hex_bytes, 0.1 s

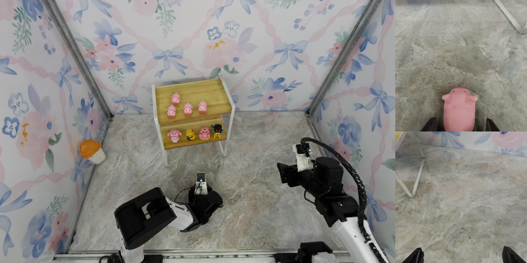R 326 693 379, -18 53 83, 98 0 21, 71. L 3 880 377, 4 49 87, 100 -1 -4, 46. Camera 907, -1 79 61, 100 2 0

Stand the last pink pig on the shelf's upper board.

8008008008008008003C4800800800800800800808
